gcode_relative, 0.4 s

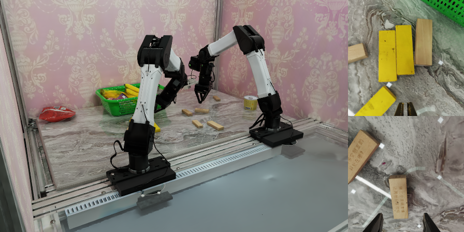R 392 -221 67, 10 5 -99, 59 -81 1, 47. L 364 62 69, 51 33 -79, 59 -81 5, 3. Camera -706 584 492, 81 -47 -36, -50 -86 -1

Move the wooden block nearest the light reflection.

T1 G91 G1 X1.1 Y1.3 Z-3.6 A-1.7 B2.0 C1.4 S46.9
T2 G91 G1 X2.0 Y-8.7 Z-5.4 A-1.0 B0.9 C0.9 S2.2
